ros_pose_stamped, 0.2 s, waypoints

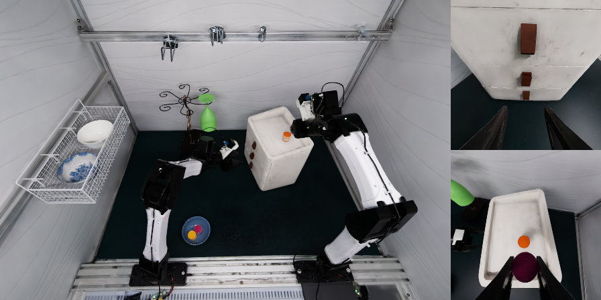R 427 -222 344, 69 14 -71, 19 -98 -1, 32. L 452 -6 125, 25 -91 -32, -96 -27 2, 55. Camera -130 65 879, 64 -1 -76, -2 -100 0
right_pose: {position: {x: 0.4265, y: -0.2221, z: 0.3444}, orientation: {x: -0.920, y: -0.087, z: -0.379, w: 0.039}}
right_gripper: {position: 0.0316}
left_pose: {position: {x: 0.4521, y: -0.0065, z: 0.1248}, orientation: {x: 0.654, y: -0.484, z: 0.459, w: 0.358}}
left_gripper: {position: 0.0551}

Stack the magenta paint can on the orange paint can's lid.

right_pose: {position: {x: 0.4593, y: -0.2132, z: 0.3255}, orientation: {x: -0.919, y: -0.091, z: -0.381, w: 0.039}}
right_gripper: {position: 0.0000}
left_gripper: {position: 0.0561}
